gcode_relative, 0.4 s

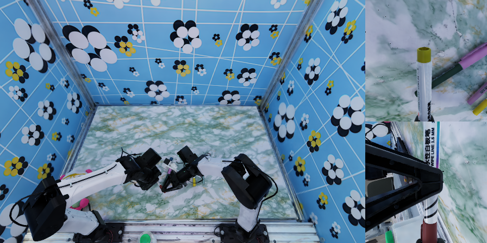R 160 33 78, -45 79 -43, 21 -37 -91, 12. L 201 79 77, 16 -26 -95, 62 -72 30, 9. Camera -100 -45 895, 62 0 -78, 1 -100 0

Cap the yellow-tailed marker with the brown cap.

T1 G91 G1 X-3.0 Y-2.2 Z0.3 A-0.2 B0.1 C-0.4 S0.0
T2 G91 G1 X-0.2 Y0.0 Z0.0 A0.0 B0.1 C-0.2 S0.0
